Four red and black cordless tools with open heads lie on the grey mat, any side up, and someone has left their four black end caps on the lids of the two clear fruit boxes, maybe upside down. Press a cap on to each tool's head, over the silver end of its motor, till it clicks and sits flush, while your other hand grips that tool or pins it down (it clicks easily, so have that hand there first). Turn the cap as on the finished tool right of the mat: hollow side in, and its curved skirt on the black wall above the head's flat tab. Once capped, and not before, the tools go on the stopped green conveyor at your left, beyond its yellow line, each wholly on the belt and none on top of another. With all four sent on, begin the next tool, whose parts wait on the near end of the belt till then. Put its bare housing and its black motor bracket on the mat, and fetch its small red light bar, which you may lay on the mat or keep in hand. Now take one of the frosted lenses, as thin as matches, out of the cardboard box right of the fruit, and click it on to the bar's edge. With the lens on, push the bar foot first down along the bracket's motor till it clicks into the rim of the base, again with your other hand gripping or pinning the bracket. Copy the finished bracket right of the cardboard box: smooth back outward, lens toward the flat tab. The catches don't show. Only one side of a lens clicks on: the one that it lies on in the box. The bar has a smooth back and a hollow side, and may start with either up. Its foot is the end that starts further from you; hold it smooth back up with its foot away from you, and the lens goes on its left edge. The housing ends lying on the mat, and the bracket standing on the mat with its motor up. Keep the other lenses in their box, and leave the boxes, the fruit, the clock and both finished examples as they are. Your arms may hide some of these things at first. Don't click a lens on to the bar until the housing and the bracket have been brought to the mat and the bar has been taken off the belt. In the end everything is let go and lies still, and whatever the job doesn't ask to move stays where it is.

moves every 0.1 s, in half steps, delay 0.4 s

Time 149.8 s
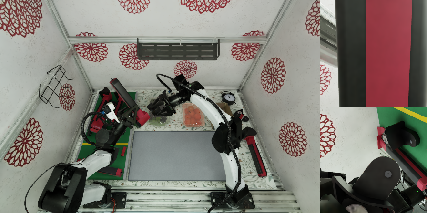C551 R494662369413543477547586479057 L473643364555460573551446433035

R505498496 L501504502
L501504502
L501504502
L501504502
hold
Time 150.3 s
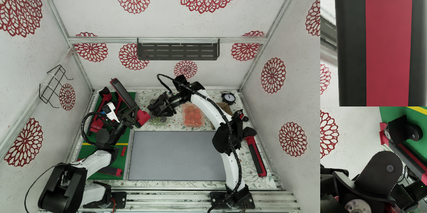C551 R494662368412542476547585475057 L473643364555460573551446433035

hold
hold
R492504508
R486506512
R479508517498502501490
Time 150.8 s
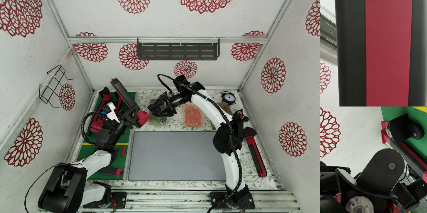C551 R494661368412541476546585475057 L474644364556461573551446433035

R475510519
R476522514
R475528508
R473532503
R471534497
R478532498
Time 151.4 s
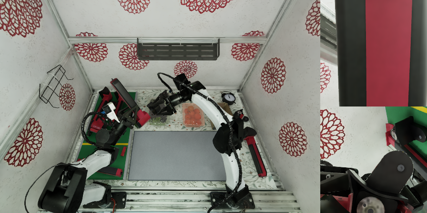C551 R494659369411540478545586476057 L474644364556461573550446433035

R484524502
R489520505
R492520506
R491520504
R493520503
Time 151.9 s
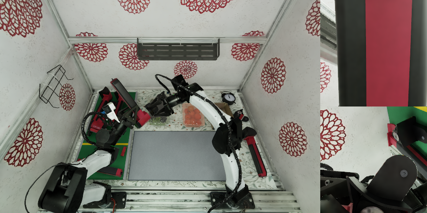C551 R491661369411539477544586474057 L474644364556461573550446433035

R493520503
R493520505
R496518506
R498518505
R498514505
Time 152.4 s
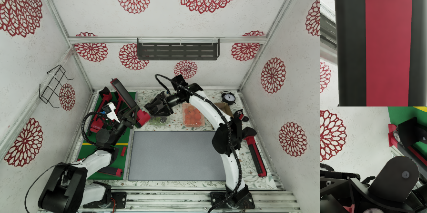C551 R490660369411539477544586475057 L474644364556461573550446433035

R500508504
hold
hold
hold
R500496500
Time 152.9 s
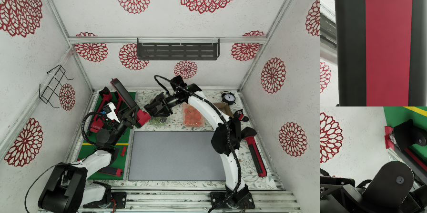C551 R490663369411540477545585474057 L474644364556461573550446433035

R500496500
R500496500
R500496500
R500496500
R500496500
R500496500
R500496500
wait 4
R494500492
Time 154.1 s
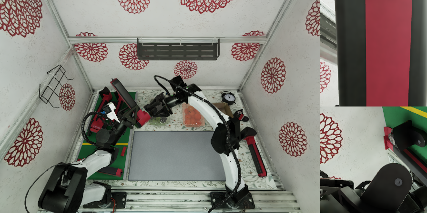C551 R490663370411540477545585474057 L474644364556461573550446433035

R487502484
R481504475
R479504470498498501490
R481490469502496504490
R480472467505494507490
R487468475507496506490
R492470475504496505490
R490472472502496506490
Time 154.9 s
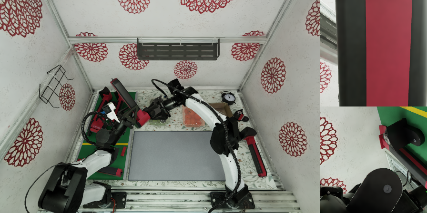C551 R487668367412541475547583471057 L474644364556461573551446433035

R489472468502494506490
R485474465502492506490
R483474459500490506490
R479474455500490506490
R479474455500490506490
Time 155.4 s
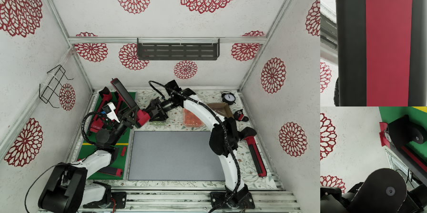C551 R484668366412540473547584472057 L474644364556461573550446433035

R479474455500490506490
R482474456500490506490
R482474458500490506490
R482472458500490506490
R482472456500490506490
R482474458500490506490
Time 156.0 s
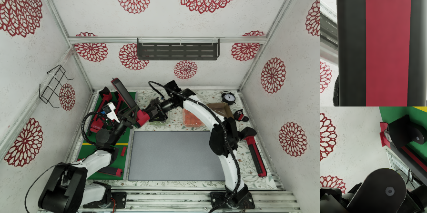C551 R484668366412540473547584472057 L473644364556461573551446433035

R482474458500490506490
R482474458500488506490
R482474458500488506490
R483472459500488506490
R482472458500488506490
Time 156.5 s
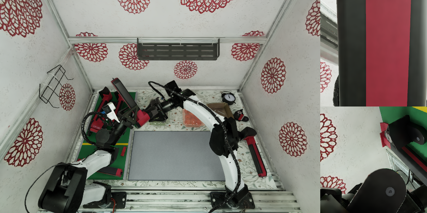C551 R484668366412540474547584472057 L474644364556461573551446433035

R483474459500488506490
R482472458500488506490
R482472458500488506490
R488482470502492504490
R491490484501496502490
R501494497501498502490
R508496510499502503490
R519494520499504503490
R529492529498506505490
R527492528498506505490
R532488530498506505490
R533486532498508505490
R532486530500508506490
R528486525500506504490
R531476524502506506490
R535466522505508507490
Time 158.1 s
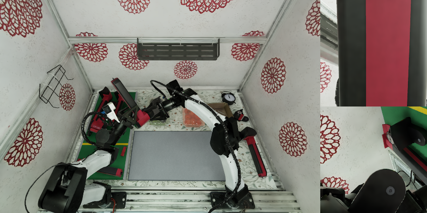C551 R486668368411539475545584470057 L474644364556461573551446433035

R532468519507506506490
R528470515506506504490
R520470507506504504490
R517470504506502504490
R517470504506502504490
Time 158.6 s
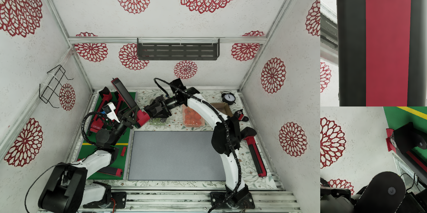C551 R489667371410537477543585469057 L474644364556461573550446433035

R517470504506502504490
R514472503506502504490
R512478502
R504490500
hold
R498510501
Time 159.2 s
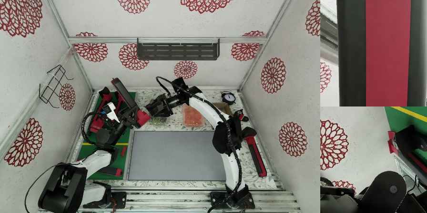C551 R491665372409537479542585469057 L474644364556461573550446433035

R498510501
R498510501
R498508501
R498508501
R498508501
R498508501
R498508501
R499508503
R499508503
R499508503
R498508501
R501508502
R501508502
R501506502
R494512496497500499490
R488514492496498502490
R486516488
R485506489
R481496486
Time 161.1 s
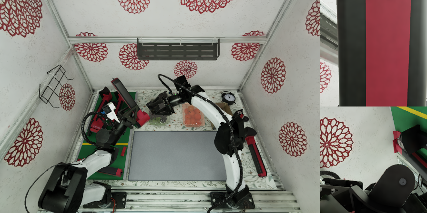C551 R492662372409536480540587471057 L474644364556461573550446433035

R481484486503498503490
R483480485503496503490
R488478488
R492478492
R496478495
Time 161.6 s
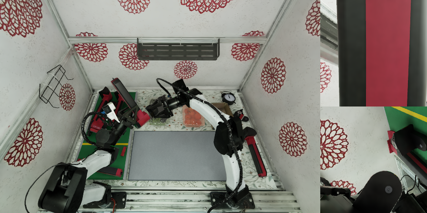C551 R491668371409536479541585468057 L474644364556461573550446433035

R497478497
R497478497
R497478497
R497478497
R498480496
R498486496
R501490497
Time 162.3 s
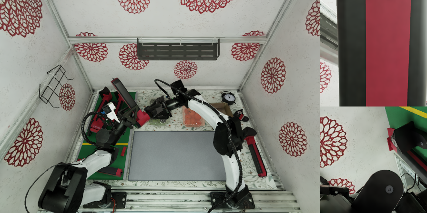C551 R489668370409536478541585469057 L474644364556461573550446433035

R501490497
R502490499
R502492499
R501492497
R503494497
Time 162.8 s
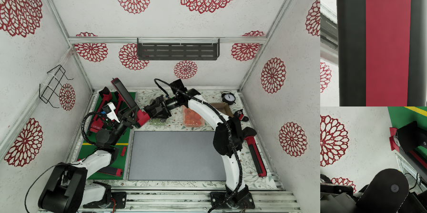C551 R488666370409535478541586469057 L474644364556461573550446433035

R503494497
R501496497
hold
R500504500
R500506500
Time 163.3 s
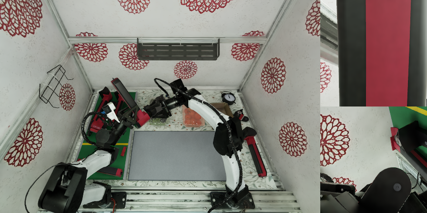C551 R488665370409535478541586470057 L474644364556461573550446433035

R501506502
R500506500
R500506500
R500506500
R500506500
R501506502
R493506494499500498490
R486508486501498497490
R481510480500496496490
R477508477501494497490
R478506479
R480508478501494497490 L499496498
R476508473499494498490 L499494498
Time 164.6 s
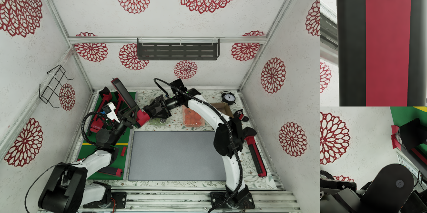C551 R488665368409535477541586470057 L474644364556461573550446433035

R473508470499492498490 L499494498
R470508465499490498490 L499494498
R467510462500488500490 L499494498
R465510456500486500490 L499494498
R465510456500486500490 L497494499
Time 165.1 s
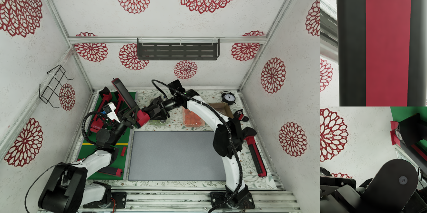C551 R486665366410535475542586470057 L474645365556462574551445434035

R465508458499484503490 L499494498
R465508458499484503490 L499494498
R467508457499486503490 L499494498
R467508457499486503490 L499494498
R467508457499484503490 L497494499
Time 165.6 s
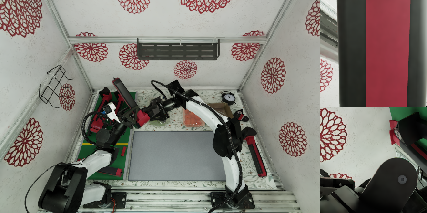C551 R485665366410536475542585469057 L474645364556462574551446433035

R469508463502486504490 L497494499
R473506466502486504490 L497494499
R478506468502486504490 L497494499
R477506466502486504490 L499494498
R477506466502486504490 L499494498
R473506461499484503490 L499494498
R471506456496482502490 L499494498
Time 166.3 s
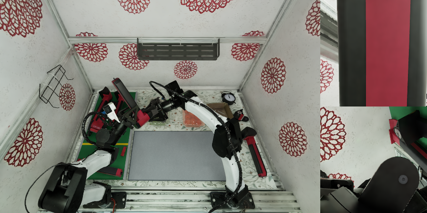C551 R484665364410536475543585469057 L474645365556462574552446433035

R467506451496482502490 L499494498
R463506446494480502490 L499496498
R461510443492478501490
R457510438490476502490
R457512438490476502490
R459516437488476503490 L504504500
R459516437488476503490 L504504500
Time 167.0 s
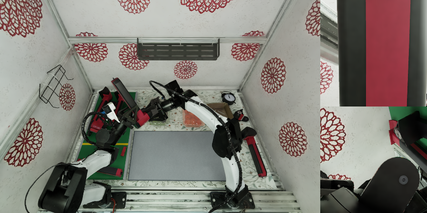C551 R484665364411537475544585470057 L473644364556461574551446433035

R459516437488476503490 L504504500
R459516437488476503490 L504504500
R459516437489476505490 L504504500
R459516437489476505490 L504504500
R459516437489476505490 L504504500
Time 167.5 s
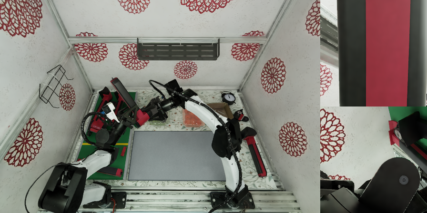C551 R483664365411538475544584470057 L473643364555460574551446433035

R459516437489476505490 L504504500
R474512463493486503514 L504504500
R491508489496496500514 L504504500
R497506499497500499513 L504504500
R507510512 L506506500
R506510510 L506506500
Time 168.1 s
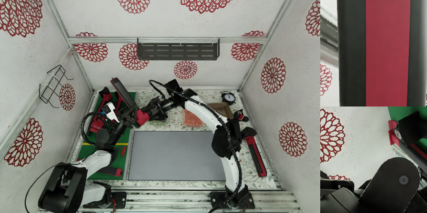C551 R483664364411538475545584470057 L473643364555460574551446433035

R534498514501506497500 L506506500
R557488517503510497500 L506506500
R575480519503512497500 L504506500
R566476518504512498500 L501504502
R558478509512524502500 L499504503
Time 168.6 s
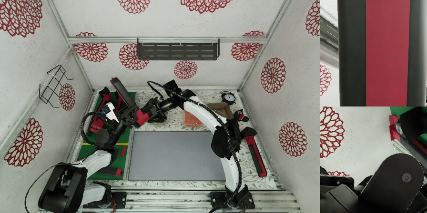C551 R482664362411538473545584471070 L473643364554460574550445433035

R545488494514532503500 L499504503
R533492497513532501500 L497504503
R519478509516534508500 L490496506502494499490
R510484520515536511500 L483494507503492497490
R510496520512538512500 L491494504
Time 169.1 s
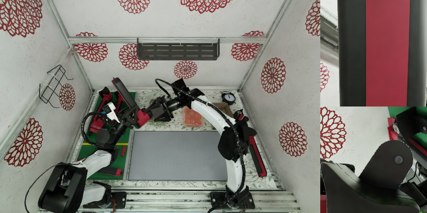C551 R492662361410539479544584469070 L475644364557461572549446432035

R507486527513532510500 L497496499
R507474532515532515500 L501496497
R508472529516532517500 L501496497
R512480523512532519500 L501496497
R511476521510532520500
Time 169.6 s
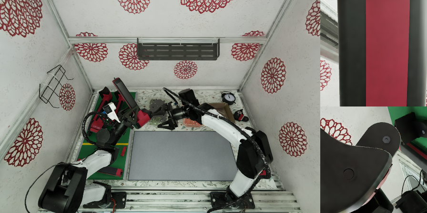C551 R496662355407537493537587466070 L474645364556462573550445433035

R508472529511528517500
R507474532512522512500
R506474534510518509500
R507482532507516506500
R508488529506514504500
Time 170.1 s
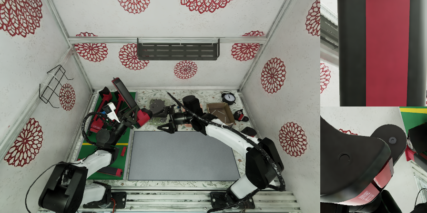C551 R496662353405530505526590465070 L474644364556461573550446432035

R509492527505512502500
R509494522505510502500
R507496517503508501500
R506498510
R505498507
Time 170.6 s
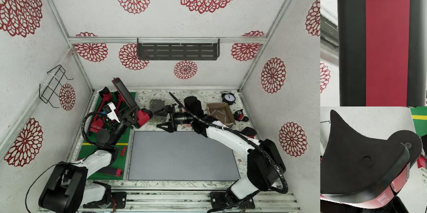C551 R496659355404526511521592466070 L474644364556461573550446432035

R503498503
hold
hold
hold
L493512509489494509490
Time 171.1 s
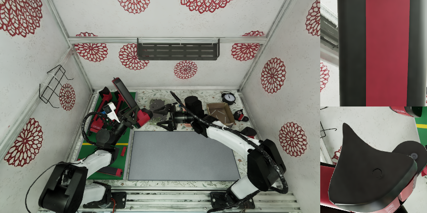C551 R496658357404525515519593467070 L474644364556461573550446432035

L484522518476488516490
L478530524466482523490
L475540528461480527490
L475556534454480530490
L472574537448480532490
L472580537445480534490
L472578531445482536490
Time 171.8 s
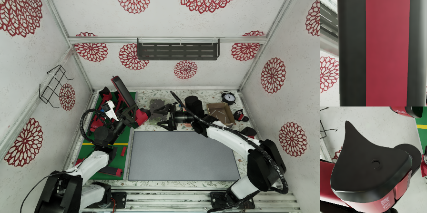C551 R496658357404525515519593467070 L472643365555469578555444438035

L472570527448484537490
L472566520450486536490
L471566519450488536490
L471572519450490536490
L469578519448492537490
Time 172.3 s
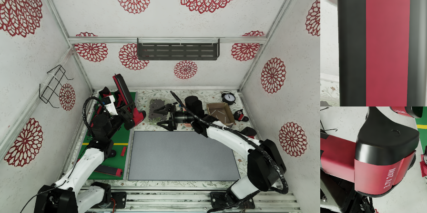C551 R496658357404525515519593467070 L467650372548499587571441460035

L469580515446494537490
L470574512448496537490
L472568510448498537490
L470568506447500535490
L469570504447502535490
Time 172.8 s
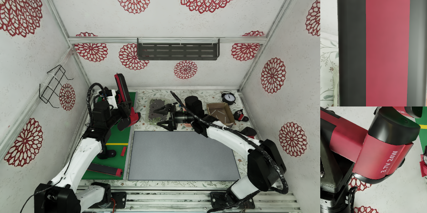C551 R497658357404525515519593467070 L462655378539530587583448480035

L469574498445502534490
L470576495445504534490
L469576493444506532490
L468576490443508530490
L466578486441508529490
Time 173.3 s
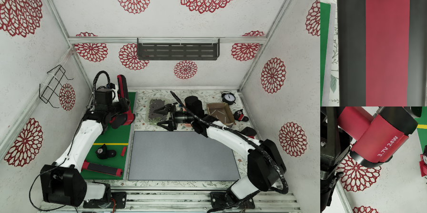C551 R497659357404525515519592467070 L457662384529558576592461495035

L469578483441510529490
L469582478438512528490
L470588474435512527490
L470600469435514525490
L469612463436514522490
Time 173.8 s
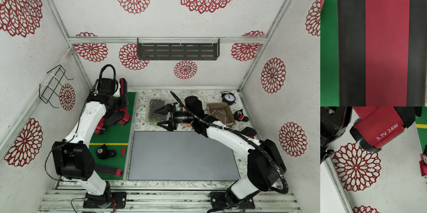C551 R497659357404525515519592467070 L452670390519580557597476501035

L476596453444512517490
L483588449455508512490
L488574451467506509490
L492568456474504506490
L492574456474504506490
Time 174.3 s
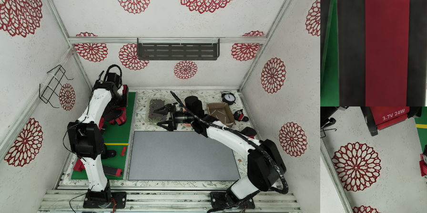C551 R497659357404525515519592467070 L448684394511594533599489500035

L495572457474504504490
L495564461476502505490
L495562461478502505490
L494562459476502504490
L495562457476502504490
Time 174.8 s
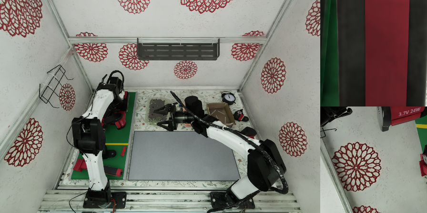C551 R497658357404525515519592467070 L447692393509596525600491499035

L496558458476502504490
L495560457476502504490
L494556455476502504490
L496552454476502504490
L496546454476502504490
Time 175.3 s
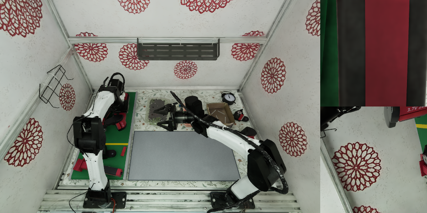C551 R497658357404525515519592467070 L446696394508597525600492499035

L494544455476502504490
L495544452476502504490
L495544452474502504490
L495540457476502504490
L496526465482502503490
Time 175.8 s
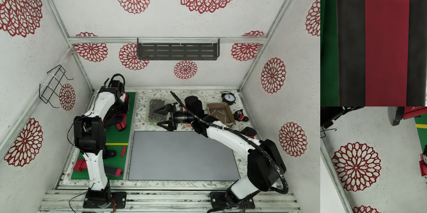C551 R497658357404525515519592467070 L447698394508596525600492499035

L498512475488502503490
L498500486
L500494494
L502494499
L501492502
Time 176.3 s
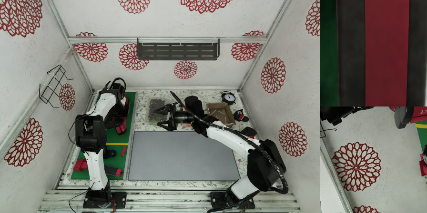C551 R497658357404525515519592467070 L446704390507599516600493499035

L502492504
L502492504
L502492504
L502492504
L500492504
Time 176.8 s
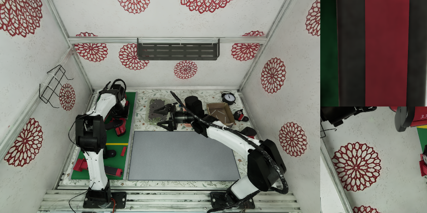C551 R497658357404525515519592467070 L446705388506599513600494499035

L500494504
L502494504
L502494504
L500494504
L500494504
L500494504
L502494504
L502494504
L502500504
L499508503
L499514503
L501520502
L501526497
L500528494
L498526490
L500522489
L500522489
L499522487
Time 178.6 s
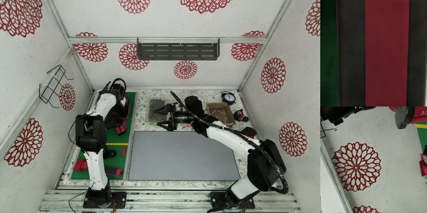C551 R497658357404525515519592467070 L446705390507599516600493499035

L499522487
L500518489
L500510496
L500504500
hold
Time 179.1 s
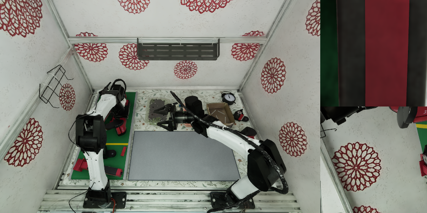C551 R497658357404525515519592467070 L446706389507599515600493499035

hold
L499504498
L499504498
hold
hold
